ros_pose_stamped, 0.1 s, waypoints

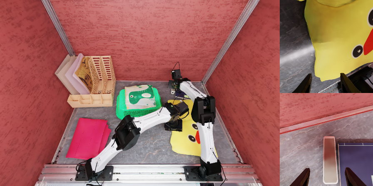R 617 -242 79, 61 -17 -78, -26 -96 1, 56. L 226 -175 78, -9 -34 -94, -22 -91 35, 47. Camera -54 59 797, 63 -1 -77, 0 -100 1
right_pose: {position: {x: 0.6167, y: -0.2421, z: 0.0793}, orientation: {x: 0.934, y: -0.124, z: 0.331, w: 0.048}}
right_gripper: {position: 0.0556}
left_pose: {position: {x: 0.2259, y: -0.1748, z: 0.0783}, orientation: {x: 0.976, y: -0.119, z: -0.026, w: 0.178}}
left_gripper: {position: 0.0469}

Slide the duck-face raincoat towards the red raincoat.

right_pose: {position: {x: 0.6162, y: -0.2424, z: 0.0809}, orientation: {x: 0.935, y: -0.126, z: 0.329, w: 0.045}}
right_gripper: {position: 0.0562}
left_pose: {position: {x: 0.2263, y: -0.1723, z: 0.0653}, orientation: {x: 0.979, y: -0.114, z: -0.031, w: 0.164}}
